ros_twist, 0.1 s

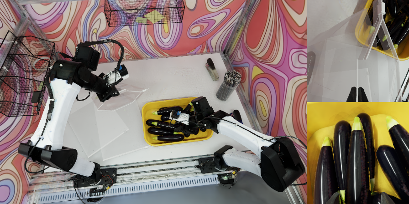R 196 -120 75, 20 66 -73, 96 -28 1, 51. L 279 145 293, 19 -43 -88, -91 -42 1, 1. Camera -114 14 865, 50 -3 -86, -10 -99 -3

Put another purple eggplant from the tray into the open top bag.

right_twist: {linear: {x: 0.003, y: 0.010, z: -0.017}, angular: {x: 0.00, y: 0.00, z: 0.00}}
right_gripper: {position: 0.052}
left_twist: {linear: {x: 0.000, y: 0.000, z: 0.000}, angular: {x: 0.00, y: 0.00, z: 0.00}}
left_gripper: {position: 0.000}
